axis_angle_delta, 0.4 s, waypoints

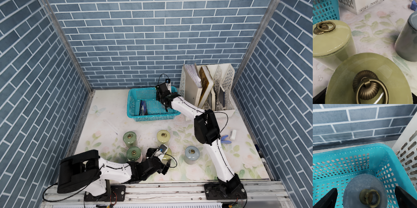R 573 -40 121, 78 -12 -61, -14 -99 2, 90. L 173 5 54, 64 -54 -54, -66 -75 -3, 89. Camera -125 29 883, 63 1 -78, -1 -100 -2

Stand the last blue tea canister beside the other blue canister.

right position: -0.2 0.2 -3.9; rotation: 0.34 0.75 0.56 1.8; gripper: 9.0
left position: -2.5 1.6 6.2; rotation: -0.99 -0.12 -0.04 2.2; gripper: 9.0
